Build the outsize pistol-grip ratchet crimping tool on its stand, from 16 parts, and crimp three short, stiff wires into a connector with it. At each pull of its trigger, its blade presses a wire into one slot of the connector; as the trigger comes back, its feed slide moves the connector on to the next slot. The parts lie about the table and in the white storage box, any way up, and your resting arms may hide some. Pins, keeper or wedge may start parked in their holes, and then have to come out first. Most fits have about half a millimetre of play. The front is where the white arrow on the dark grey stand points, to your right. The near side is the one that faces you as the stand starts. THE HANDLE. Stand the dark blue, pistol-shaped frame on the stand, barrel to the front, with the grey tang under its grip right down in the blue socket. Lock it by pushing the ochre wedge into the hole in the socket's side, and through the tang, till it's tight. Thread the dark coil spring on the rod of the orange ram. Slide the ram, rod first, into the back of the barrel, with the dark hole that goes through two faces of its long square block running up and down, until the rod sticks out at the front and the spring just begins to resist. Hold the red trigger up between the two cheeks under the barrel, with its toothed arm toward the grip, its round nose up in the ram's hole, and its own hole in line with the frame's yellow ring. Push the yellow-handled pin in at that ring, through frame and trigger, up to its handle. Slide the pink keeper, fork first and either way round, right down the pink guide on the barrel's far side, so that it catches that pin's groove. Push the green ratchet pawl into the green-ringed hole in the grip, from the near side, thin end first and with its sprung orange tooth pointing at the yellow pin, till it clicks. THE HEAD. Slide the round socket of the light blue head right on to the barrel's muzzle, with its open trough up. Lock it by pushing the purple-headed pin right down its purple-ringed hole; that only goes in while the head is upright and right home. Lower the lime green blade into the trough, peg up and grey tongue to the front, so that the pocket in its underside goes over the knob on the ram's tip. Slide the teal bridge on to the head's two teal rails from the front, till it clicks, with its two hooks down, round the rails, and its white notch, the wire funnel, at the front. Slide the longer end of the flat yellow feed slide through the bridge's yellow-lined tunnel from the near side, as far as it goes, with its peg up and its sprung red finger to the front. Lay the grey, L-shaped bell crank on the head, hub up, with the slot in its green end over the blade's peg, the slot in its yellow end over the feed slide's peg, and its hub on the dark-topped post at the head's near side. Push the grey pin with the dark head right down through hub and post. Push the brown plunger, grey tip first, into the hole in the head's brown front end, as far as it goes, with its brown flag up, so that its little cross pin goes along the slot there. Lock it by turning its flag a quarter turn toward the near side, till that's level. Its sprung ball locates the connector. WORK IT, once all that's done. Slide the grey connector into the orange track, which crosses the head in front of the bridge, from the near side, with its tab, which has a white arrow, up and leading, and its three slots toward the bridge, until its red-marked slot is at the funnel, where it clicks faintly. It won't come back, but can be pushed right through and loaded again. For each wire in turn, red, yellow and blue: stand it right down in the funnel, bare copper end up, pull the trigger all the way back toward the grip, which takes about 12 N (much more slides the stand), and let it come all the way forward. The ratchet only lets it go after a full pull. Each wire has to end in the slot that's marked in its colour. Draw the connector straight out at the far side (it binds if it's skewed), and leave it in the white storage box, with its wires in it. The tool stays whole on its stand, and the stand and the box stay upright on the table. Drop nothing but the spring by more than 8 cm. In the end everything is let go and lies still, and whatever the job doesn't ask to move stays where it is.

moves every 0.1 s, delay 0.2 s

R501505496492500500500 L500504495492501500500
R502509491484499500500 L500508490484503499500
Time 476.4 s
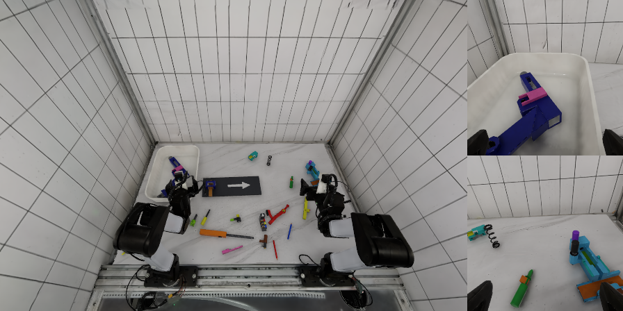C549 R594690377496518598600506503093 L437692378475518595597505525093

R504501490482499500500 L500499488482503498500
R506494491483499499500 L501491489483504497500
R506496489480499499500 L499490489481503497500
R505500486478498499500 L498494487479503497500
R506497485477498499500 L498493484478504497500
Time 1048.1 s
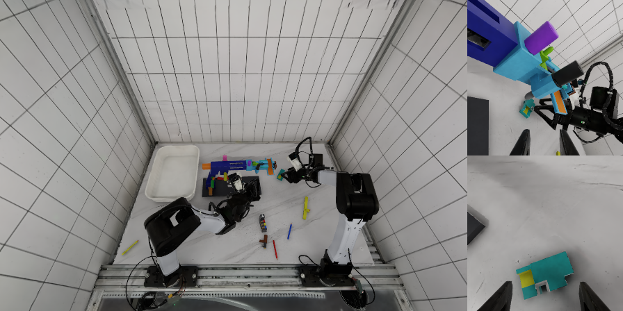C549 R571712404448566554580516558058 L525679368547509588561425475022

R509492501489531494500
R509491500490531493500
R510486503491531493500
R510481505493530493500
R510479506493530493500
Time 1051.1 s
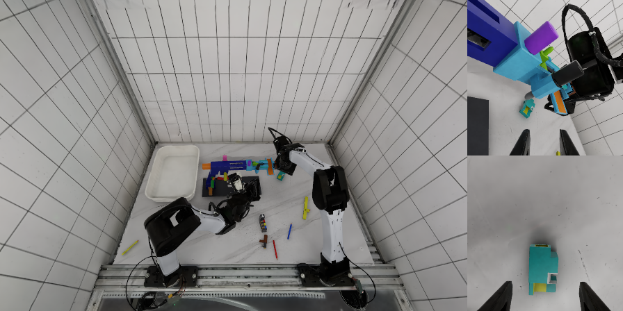C549 R569709404518594529587499450058 L525679368547509588561425475022

R499498501
R499498501
R499499501
R499498501
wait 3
R499508505501502501500
R498518509503504501500
R501527507501504501500
R504535503498503500500
R506533497496502499500
R506527494496501498500
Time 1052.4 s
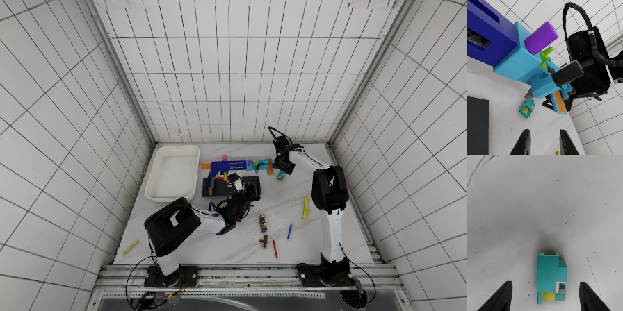C549 R568712408516593533585504448058 L525679368547509588561425475022

R505518494496501498500
R505514495497501499500
R506514495497501499500
R506514495497501498460
R504513495496500498460
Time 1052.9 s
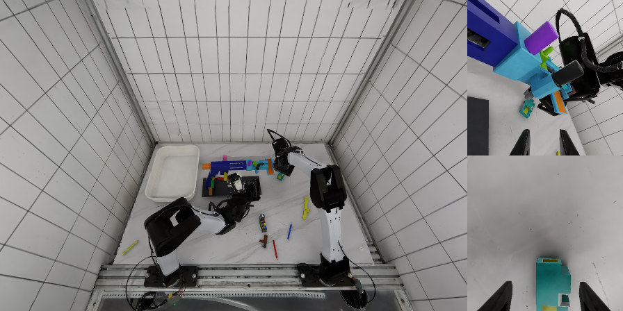C549 R568715407517593533585503448058 L525679368547509588561425475022

R503510496497500499461
R502507497498500499481
R501507497
R501507496
R501507496
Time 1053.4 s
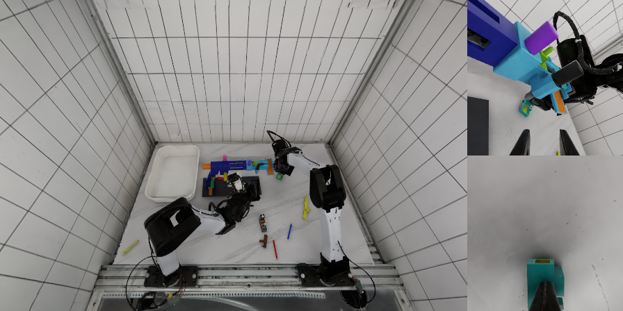C549 R569716407518593532585502447000 L525679368547509588561425475022

R501507496
R501492496
R501476496
R501477497
R500477499
R499480503
R499481505503500501500
R498480507504500502500
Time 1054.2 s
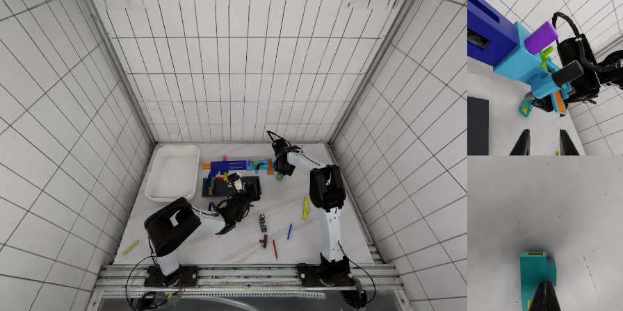C549 R570716404519594527585497447000 L525679368547509588561425475022

R498480508504500502500
R498482508504500502500
R499486505503500501500
R499490502
R500492501
